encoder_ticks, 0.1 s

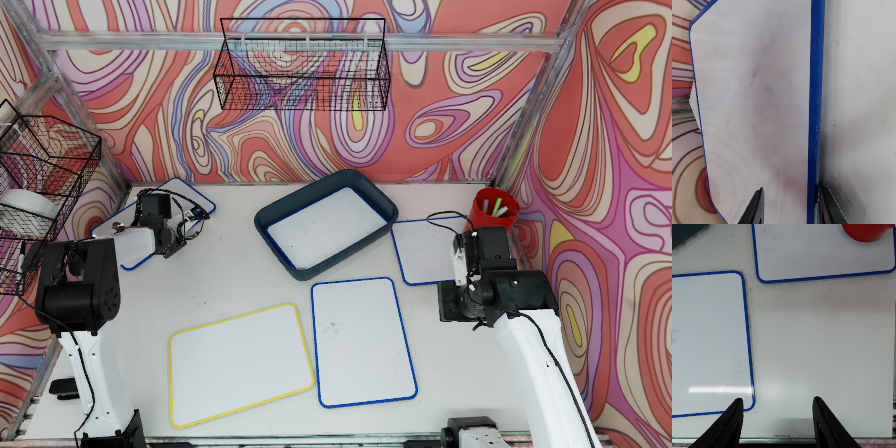R joints 2 60 65 -71 2 1, 226 -302 205, 41 -1 -91, 0 -100 1, 50. L joints 3 124 80 -5 -16 56, 532 380 24, 60 31 -74, -50 -58 -64, 36. Camera -120 -74 868, 63 0 -77, -1 -100 0
2071,2735,2785,1244,2066,2061,50,2079,3462,2959,1987,1870,2682,36

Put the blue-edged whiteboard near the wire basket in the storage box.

2071,2735,2785,1244,2066,2061,51,2070,3431,2849,2221,1775,2748,33
